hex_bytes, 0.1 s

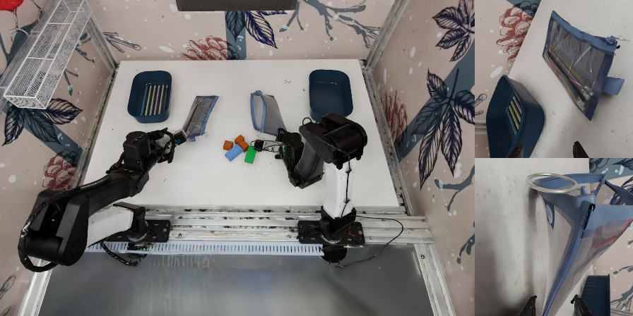R 141 853 561, -14 37 92, 13 -91 39, 27. L -257 773 509, 24 41 88, 44 76 -48, 37. Camera 882, -2 88 47, 100 2 0

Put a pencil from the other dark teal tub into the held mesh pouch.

8128307EF7E580E85CE017F37F38147E37DA7BA95A
